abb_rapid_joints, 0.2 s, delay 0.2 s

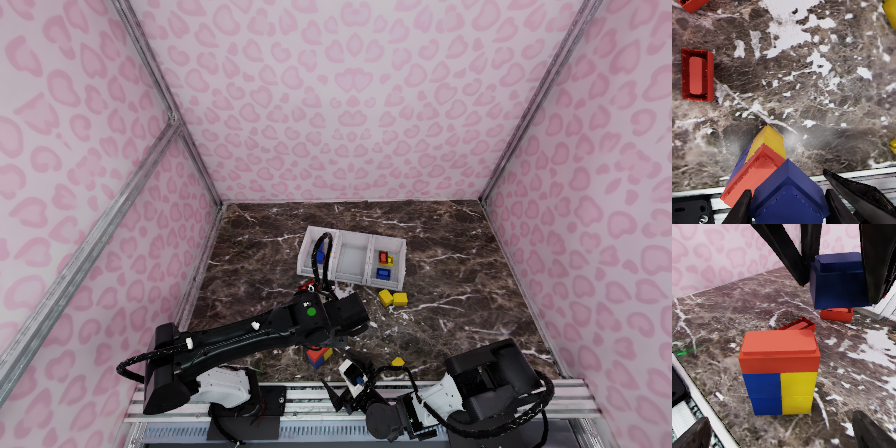R joints 103 103 25 57 57 17, 59 63 83, 70 68 -21, 70 -71 0, 89. L joints -69 76 67 -70 -13 -64, 126 82 158, 27 -9 -96, -7 -99 7, 44. Camera -116 58 889, 64 1 -77, -1 -100 -1
T_ROB_R: MoveAbsJ [103.0,103.4,25.5,57.3,56.6,16.8], vmax, fine, tool0;
T_ROB_R: g_MoveTo 89.2;
T_ROB_L: MoveAbsJ [-69.3,76.0,67.5,-70.5,-12.9,-63.7], vmax, fine, tool0;
T_ROB_L: g_MoveTo 43.6;

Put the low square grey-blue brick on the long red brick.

T_ROB_R: MoveAbsJ [103.0,103.4,25.5,57.1,56.6,16.8], vmax, fine, tool0;
T_ROB_R: g_MoveTo 91.0;
T_ROB_L: MoveAbsJ [-72.3,70.6,57.3,-69.6,-14.7,-71.0], vmax, fine, tool0;
T_ROB_L: g_MoveTo 0.0;
